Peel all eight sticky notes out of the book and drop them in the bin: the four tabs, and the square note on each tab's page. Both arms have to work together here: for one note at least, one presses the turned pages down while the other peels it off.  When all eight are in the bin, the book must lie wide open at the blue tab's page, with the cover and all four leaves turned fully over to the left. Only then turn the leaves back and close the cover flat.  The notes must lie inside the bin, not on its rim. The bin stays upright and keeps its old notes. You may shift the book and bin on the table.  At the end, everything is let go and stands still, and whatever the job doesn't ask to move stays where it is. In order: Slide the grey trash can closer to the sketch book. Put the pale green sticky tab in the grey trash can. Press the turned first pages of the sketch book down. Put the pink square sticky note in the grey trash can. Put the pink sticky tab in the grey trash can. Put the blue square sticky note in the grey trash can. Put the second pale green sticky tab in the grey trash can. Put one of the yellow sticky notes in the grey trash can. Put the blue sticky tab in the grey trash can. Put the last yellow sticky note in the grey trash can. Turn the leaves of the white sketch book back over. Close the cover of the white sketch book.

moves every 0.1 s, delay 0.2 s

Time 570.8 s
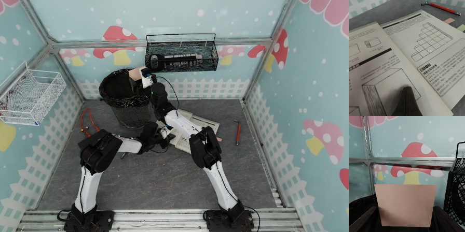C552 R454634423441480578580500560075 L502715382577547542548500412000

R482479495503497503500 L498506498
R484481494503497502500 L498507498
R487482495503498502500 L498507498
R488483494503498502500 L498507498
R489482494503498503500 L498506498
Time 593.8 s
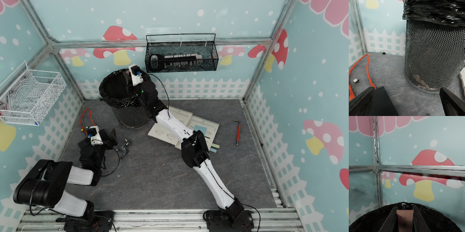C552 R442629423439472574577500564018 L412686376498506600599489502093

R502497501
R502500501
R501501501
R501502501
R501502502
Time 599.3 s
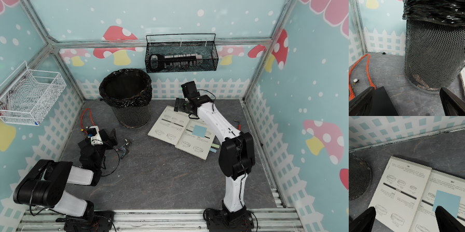C552 R515676402486579559597523493083 L412686376498506600599489502093

R521535491482507497506
R522538489480507497506
R520535490482507498500
R522537490481507497500
R522537488481507497500
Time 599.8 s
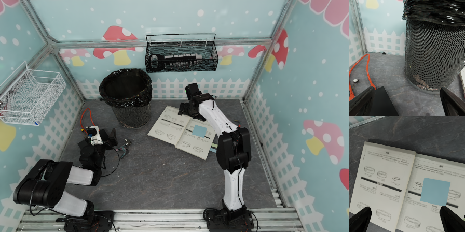C552 R524688400493590542597517480093 L412686376498506600599489502093

R521535489482506497500
R515526490486505498500
R512523490488504499500
R510519492490503499500
R510518494490503499500
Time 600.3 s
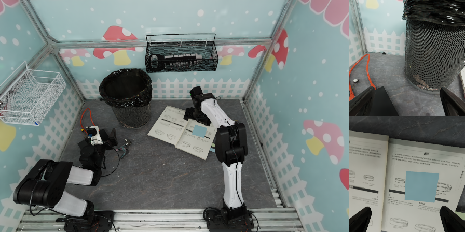C552 R532699396499597524595509470093 L412686376498506600599489502093

R509519495490503498500
R509517495491503499500
R507516494492503499500
R507514494493502499500
R506514495493502499500
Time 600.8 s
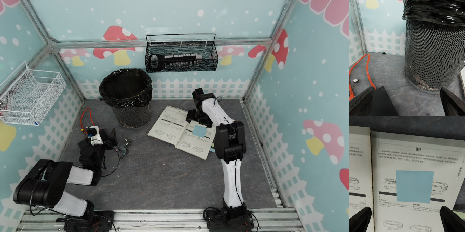C552 R535704395500599516594506466093 L412686376498506600599489502093

R506514495493502499500
R505513495493502499500
R504511496494501499500
R502508496495501499500
R501507497496501499500
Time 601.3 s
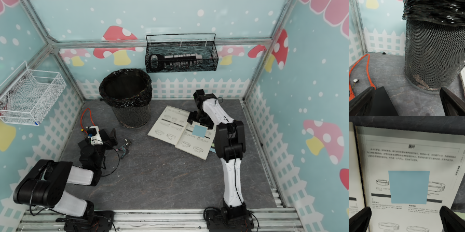C552 R537706394501599512593504464093 L412686376498506600599489502093

R501507497496501499500
R501507497497501499500
R501506497497500499500
R501504497
R501503498
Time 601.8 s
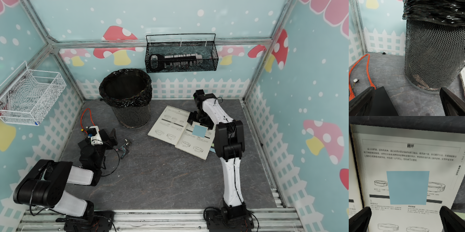C552 R538707394501599510593503464093 L412686376498506600599489502093

hold
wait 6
R501510502
R502518502500499500500
R503521501
R503526499
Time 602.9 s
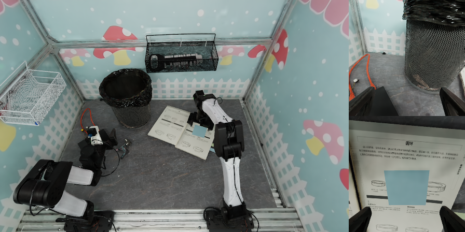C552 R538708393501600509593502463093 L412686376498506600599489502093

R502526498
R501521499
R501519499
R501517499
R501517498
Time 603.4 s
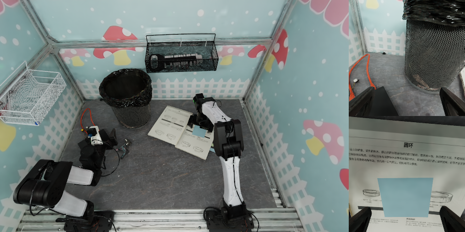C552 R538715394501600509593502463093 L412686376498506600599489502093

R501517497
R501518497
R501518496
R501515496
R501512496
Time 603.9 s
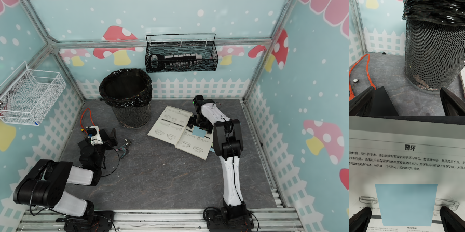C552 R538718394501600509593502463093 L412686376498506600599489502093

R501512496499498500488
R501512496499498500487
R500512496499498501493
R499512496
R499512496
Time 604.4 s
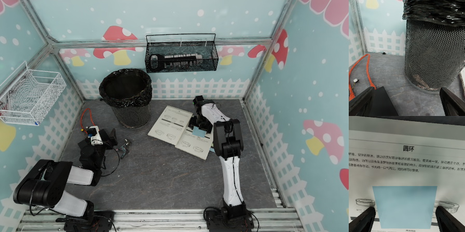C552 R539718394502599510593502464082 L412686376498506600599489502093

R499512496
R499512496498499501486
R499512496498499501486
R499512495498499501493
R499511495498499501494
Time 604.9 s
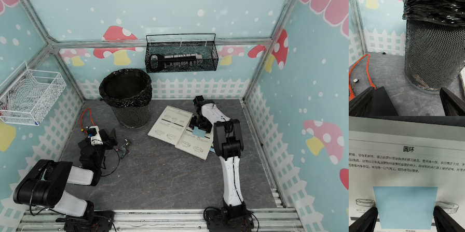C552 R539718395502599510593502464076 L412686376498506600599489502093

R499511495498499501494
R500511495497499500494
R500512495497499500504
R500512495
R499511495
R499511495
R499511495
R499512495
R499512495
R499511495
R499504495
R499497495
R498488496498499501500
R497480496499499501500
R491464500508496502500
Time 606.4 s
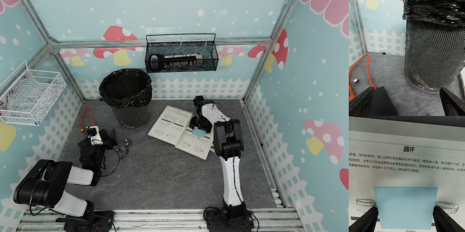C552 R539718395502599511593502464075 L412686376498506600599489502093

R485449504516492503500
R479434507523490505500
R471422515529488506500
R467424519532488506500
R467433518531489505500
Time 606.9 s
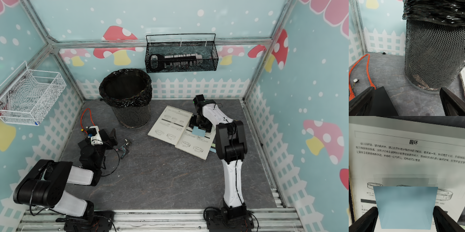C552 R536710393499598519595506470075 L412686376498506600599489502093

R468442516530490504500
R468442518531491503500
R467439519532491503500
R467433521534491504500
R468430521535491504500
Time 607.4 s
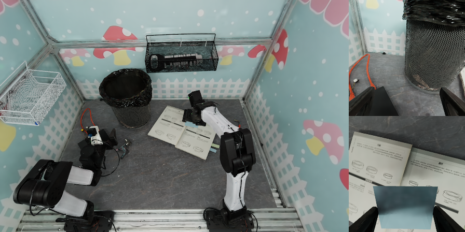C552 R526695397491589544598517486075 L412686376498506600599489502093

R468429520535492505500
R468428520536492505500
R467427519536492505500
R468425518536492505500
R468422516536492506500
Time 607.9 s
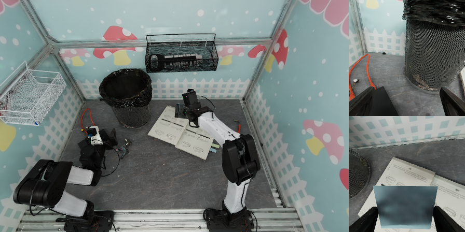C552 R512680403480568570597521507075 L412686376498506600599489502093

R468420514537492506500
R478431509529494506500
R478430508530494506500
R476428508531494506500
R470424507533492507500
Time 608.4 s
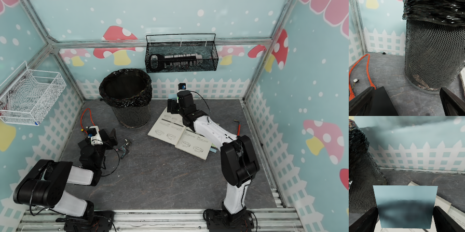C552 R502667409471546584595520523075 L412686376498506600599489502093

R466424507534491507500
R465427508534490506500
R463431509534490506500
R462429507535489507500
R459429503536489507500
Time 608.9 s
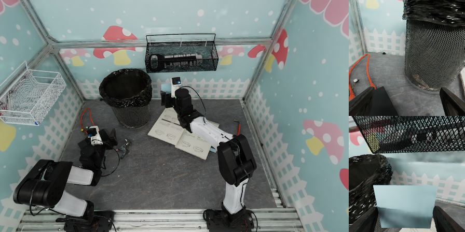C552 R492651414461516591592512537075 L412686376498506600599489502093

R458431501537489508500
R455438499529489507500
R454445497521490506500
R453450496514491505500
R465457493510493505500
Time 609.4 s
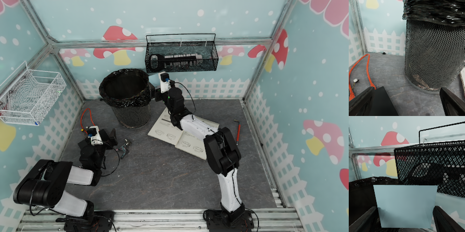C552 R476640420450487586586502550075 L412686376498506600599489502093

R465471495506494504500
R462485498503494502500
R457491501502494501500
R463494498501494501500
R468492497501495501500
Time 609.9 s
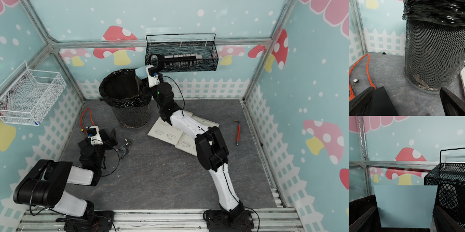C552 R461631422445477580582500557075 L412686376498506600599489502093

R473488497502495501500
R476483497502496502500
R478486495502496502500
R480488494502496501500
R483489494502497501500
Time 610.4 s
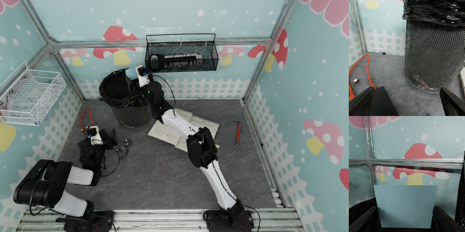C552 R450633424441478577579500561075 L412686376498506600599489502093

R485489494501497501500
R486487494502497502500
R487486493502497502500
R486486493502497502500
R489488493502497502500
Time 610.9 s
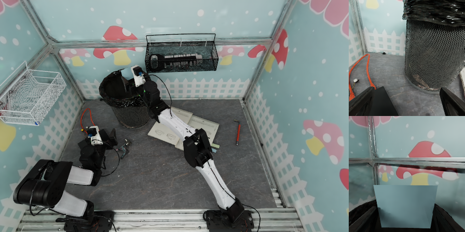C552 R445634424439479576578500562075 L412686376498506600599489502093

R491487493502498502500
R494488492502498502500
R495486492502498502500
R496484492502498502500
R496484492502498503500
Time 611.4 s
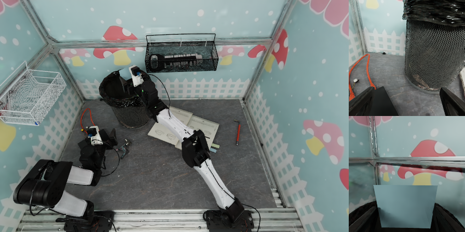C552 R443634425438480576578500563075 L412686376498506600599489502093

R496485492503498503500
R497490494502499502500
R499494497
R502494499
R503494500
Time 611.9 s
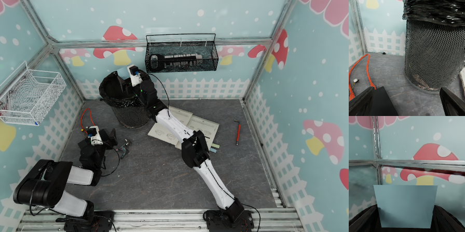C552 R441632423437478575576500564075 L412686376498506600599489502093

R503495500
R503495500
R502496500
R502497501
R502498501
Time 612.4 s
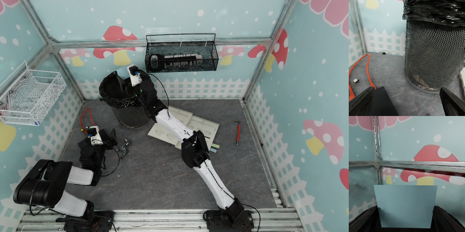C552 R441631423437477574576500565075 L412686376498506600599489502093

R502498501
R502498501
R502498500
R501498500
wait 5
R501499500500500500514
R501499500500500500509
hold
hold
hold
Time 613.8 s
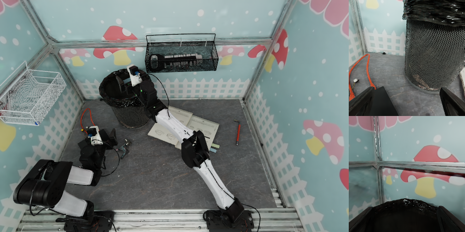C552 R441631423437477574576500565085 L412686376498506600599489502093

hold
hold
R515498498496503503500
R530497496492507506500
R538493494491509508500
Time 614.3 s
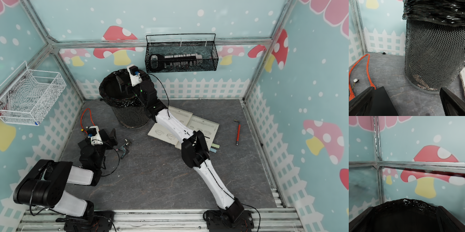C552 R441631423437477574576500565084 L412686376498506600599489502093

R548479494492512512500
R552473494493513514500
R549480495492513513500
R548489495491514513500
R548499495489514512500
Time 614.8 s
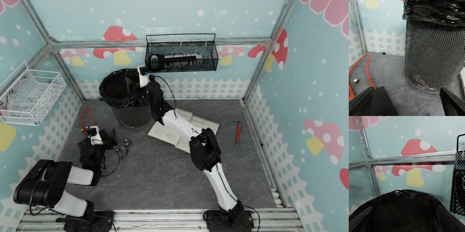C552 R454631420446485583582513556084 L412686376498506600599489502093

R542506496488512510500
R543508495487513511500
R545510493486515511500
R537513493487513509500
R537516492486514510495
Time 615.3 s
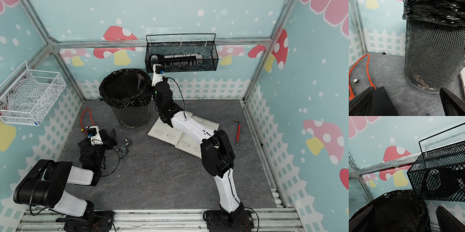C552 R471629417461489592586531540084 L412686376498506600599489502093

R538521491484515510495
R541530489481517511494
R543532488480518512500
R543535486479519512494
R543540485479519512500
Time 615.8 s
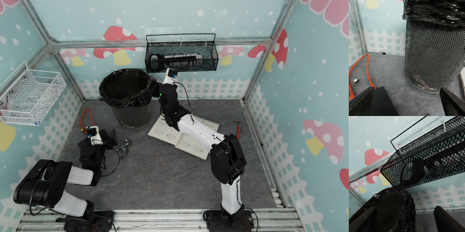C552 R484633412477501597585548520077 L412686376498506600599489502093

R542543483479519512494
R542546482478519512500
R531536487484515508500
R531536486484515507500
R533538483483516508500
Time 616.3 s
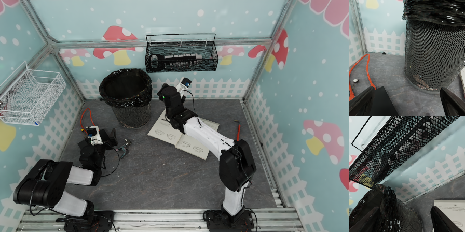C552 R497643406495520598577564491069 L412686376498506600599489502093

R528533485485513505500
R532534483484514506493
R534536481483515507493
R529530484486512505500
R531533482485514506500
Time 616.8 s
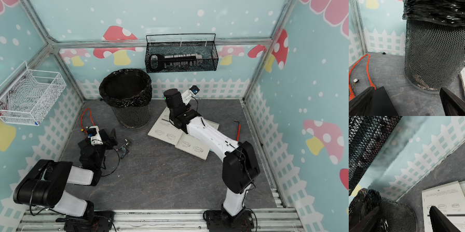C552 R505652402505536593566569469064 L412686376498506600599489502093

R533536479483515507500
R527532482485512505500
R530533480484513506492
R531535478482513507492
R524529481486510505500
